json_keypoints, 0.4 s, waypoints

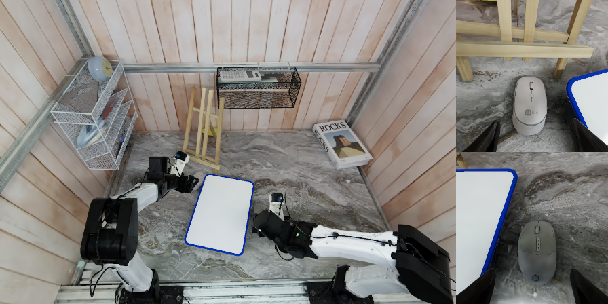R 231 -87 85, 69 13 -71, -2 -98 -20, 78. L 414 210 83, 57 -49 -66, -51 -84 19, 74. Camera -104 60 881, 63 -2 -77, -3 -100 0
{"right": {"points": [147.7, -102.8, 170.3, 231.7, -39.1, 94.8, 229.6, -135.3, 75.1]}, "left": {"points": [345.2, 268.9, 162.0, 390.0, 170.1, 92.3, 437.6, 249.4, 74.3]}}

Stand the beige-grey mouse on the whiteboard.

{"right": {"points": [162.5, -95.3, 108.9, 247.4, -32.0, 34.2, 244.0, -128.0, 13.5]}, "left": {"points": [345.2, 268.9, 162.0, 389.8, 169.9, 92.3, 437.7, 249.6, 74.2]}}
